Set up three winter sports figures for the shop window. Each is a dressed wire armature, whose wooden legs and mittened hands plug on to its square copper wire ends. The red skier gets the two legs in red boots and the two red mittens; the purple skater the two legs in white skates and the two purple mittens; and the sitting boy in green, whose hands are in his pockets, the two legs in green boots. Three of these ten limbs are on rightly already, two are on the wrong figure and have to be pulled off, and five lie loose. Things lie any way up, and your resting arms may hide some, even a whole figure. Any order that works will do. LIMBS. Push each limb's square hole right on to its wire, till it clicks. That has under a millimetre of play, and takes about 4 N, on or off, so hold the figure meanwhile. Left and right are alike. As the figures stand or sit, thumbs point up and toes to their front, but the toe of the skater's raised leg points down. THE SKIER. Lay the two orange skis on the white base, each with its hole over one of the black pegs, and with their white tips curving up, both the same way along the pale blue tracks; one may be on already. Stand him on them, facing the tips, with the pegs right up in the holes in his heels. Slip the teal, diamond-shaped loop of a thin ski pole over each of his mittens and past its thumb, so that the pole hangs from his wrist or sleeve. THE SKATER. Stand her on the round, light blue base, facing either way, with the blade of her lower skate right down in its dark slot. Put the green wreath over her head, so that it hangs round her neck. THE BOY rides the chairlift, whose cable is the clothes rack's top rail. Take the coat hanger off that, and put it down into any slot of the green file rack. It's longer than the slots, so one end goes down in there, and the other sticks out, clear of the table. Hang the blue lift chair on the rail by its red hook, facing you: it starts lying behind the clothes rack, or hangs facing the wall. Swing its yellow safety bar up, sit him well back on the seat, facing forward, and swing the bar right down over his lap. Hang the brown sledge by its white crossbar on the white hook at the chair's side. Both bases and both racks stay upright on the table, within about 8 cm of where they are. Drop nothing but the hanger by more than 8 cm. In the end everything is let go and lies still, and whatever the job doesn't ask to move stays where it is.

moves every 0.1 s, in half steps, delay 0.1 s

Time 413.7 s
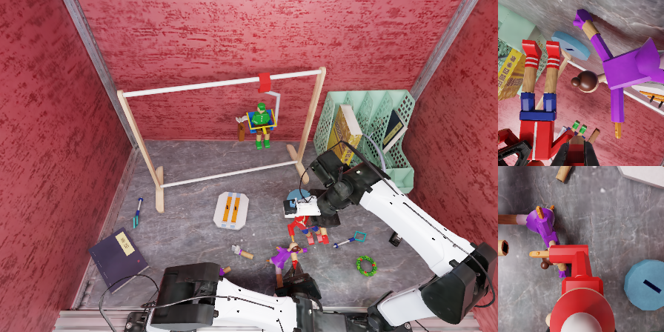C551 R547675341469595507488489599026 L540690314513543589414549489012

L496476524512500501490
L494478523510500501490
L490480521510500501490
L488480515510500501490
L487480509508500499490
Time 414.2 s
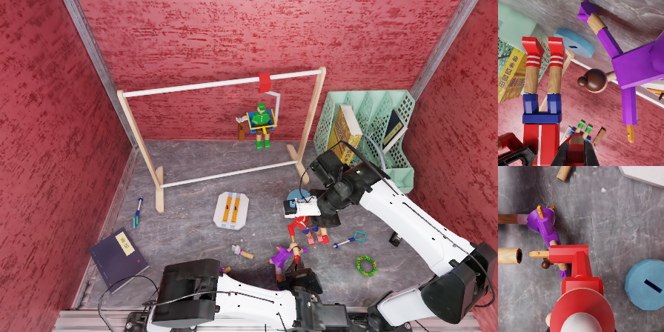C551 R547675341469595507488489599026 L541690318513541590412547491012

L487478505508500497490
L487478505508500497490
L485478505508498497490
L485476505509498495490
L487476505507498495490
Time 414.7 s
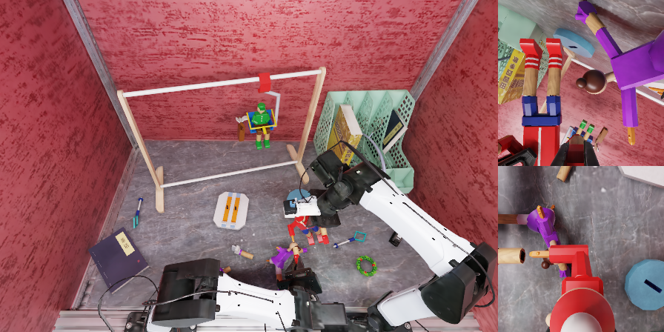C551 R547675341469595507488489599026 L541690318513540590411546493012

L492480503505498494490
L498486502
hold
hold
hold
